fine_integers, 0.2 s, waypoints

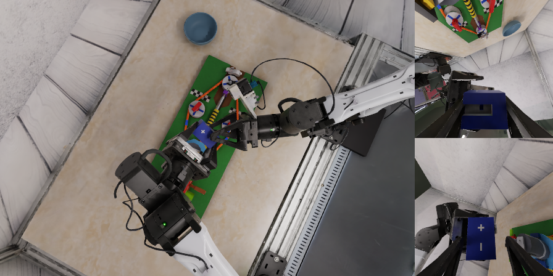R 343 -15 274, 83 56 4, 25 -31 -92, 71. L 362 4 278, -6 -90 -43, 92 -22 34, 56. Camera 318 72 845, 6 -12 -99, -89 -46 0
34330,-1516,27389,-15723,4664,-10854,7067,36217,390,27787,17831,11219,-7792,5554

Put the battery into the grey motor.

34935,-1221,28303,-15406,4580,-10802,7062,36209,398,27821,17857,11279,-7917,1434
